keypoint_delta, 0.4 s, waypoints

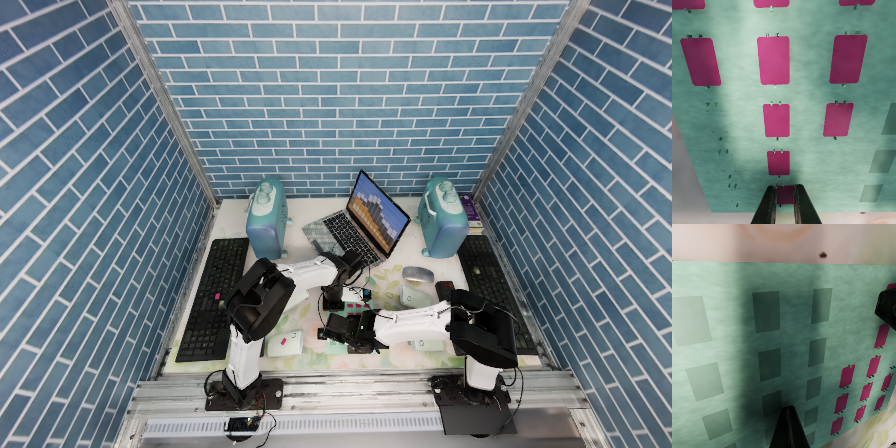R 61 869 297, -4 91 42, -1 -42 91, 0. L -6 869 379, 0 100 1, 0 1 -100, 11. Camera 884, 0 77 64, 100 0 0

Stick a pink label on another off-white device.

R504520496506508477505512479 L501463503502501511501501490
